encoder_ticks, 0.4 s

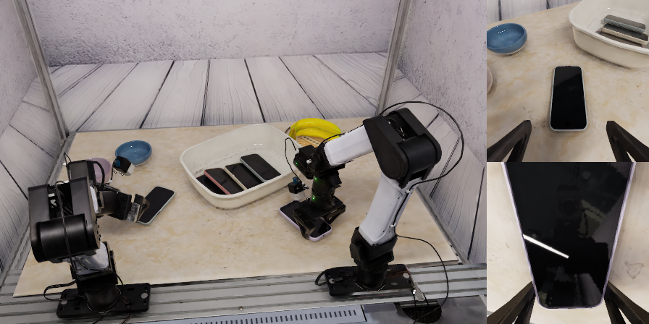R joints 23 83 37 -43 0 -6, 189 -224 20, 2 2 -100, 49 -87 0, 75. L joints 13 58 16 -3 34 28, 268 268 88, 70 -42 -58, -51 -86 2, 86. Camera -614 38 865, 79 -6 -60, -9 -100 -1
2311,2991,2464,1561,2043,1976,75,2192,2705,2225,2019,2439,2362,86

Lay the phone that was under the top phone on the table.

2311,2985,2463,1558,2043,1975,87,2192,2705,2225,2019,2439,2362,87
